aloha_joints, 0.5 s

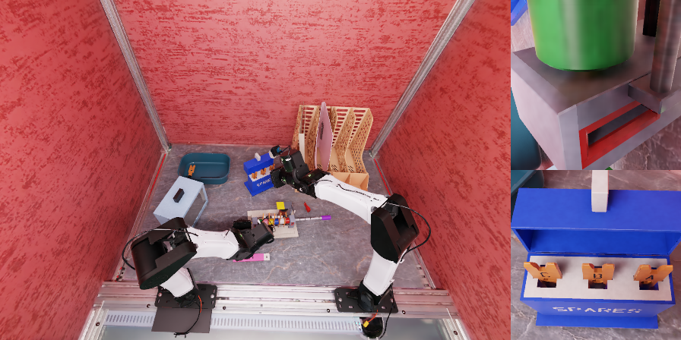R joints 38 106 81 -15 5 5, 421 7 176, 65 40 -65, 52 -86 0, 10. L joints -58 87 33 -12 -48 36, 251 137 57, 77 16 -61, -62 -3 -79, 18. Camera -135 86 872, 63 0 -77, 2 -100 2
[-1.005, 1.524, 0.580, -0.214, -0.830, 0.626, 0.20, 0.660, 1.852, 1.416, -0.266, 0.080, 0.092, 0.11]

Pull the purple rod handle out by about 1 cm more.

[-1.005, 1.524, 0.580, -0.214, -0.830, 0.626, 0.17, 0.666, 1.749, 1.353, -0.266, 0.093, 0.096, 0.10]
